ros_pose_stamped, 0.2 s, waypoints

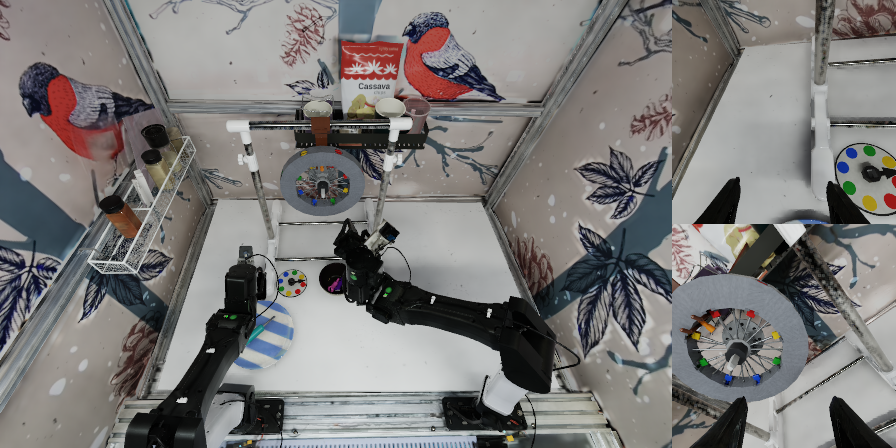R 378 21 296, 100 -1 -7, -5 -74 -67, 58. L 329 322 153, 83 20 -53, 13 -98 -17, 58. Camera -93 87 894, 63 -2 -77, -1 -100 1
right_pose: {position: {x: 0.3783, y: 0.0213, z: 0.2961}, orientation: {x: -0.682, y: 0.264, z: -0.637, w: 0.242}}
right_gripper: {position: 0.0582}
left_pose: {position: {x: 0.3293, y: 0.3216, z: 0.1525}, orientation: {x: -0.873, y: -0.018, z: -0.475, w: 0.106}}
left_gripper: {position: 0.0577}

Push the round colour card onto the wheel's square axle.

right_pose: {position: {x: 0.3778, y: -0.0030, z: 0.2779}, orientation: {x: -0.707, y: 0.246, z: -0.628, w: 0.215}}
right_gripper: {position: 0.0596}
left_pose: {position: {x: 0.3292, y: 0.3112, z: 0.1420}, orientation: {x: -0.900, y: 0.021, z: -0.425, w: 0.094}}
left_gripper: {position: 0.0585}
